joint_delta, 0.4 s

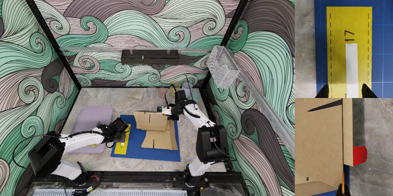R joints 8 95 69 -42 -20 -78, 364 -194 130, 32 40 -86, 95 -6 32, 2. L joints -44 86 45 -31 -14 -40, 240 120 50, 39 -5 -92, -6 -100 3, 42. Camera -127 -68 887, 65 1 -76, 1 -100 0

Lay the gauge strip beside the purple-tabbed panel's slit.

R500500500500500500498 L469533516504468456499
